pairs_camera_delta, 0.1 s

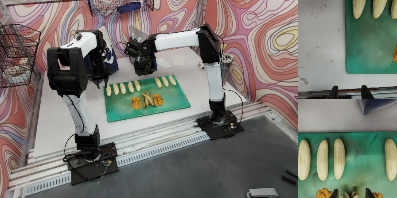R -31 -135 1008, -10 34 94, 97 -16 16, 34. L -225 -65 893, 1 74 67, 97 -18 18, 30. Camera 709, -1 -74 -67

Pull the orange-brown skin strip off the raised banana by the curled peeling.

done
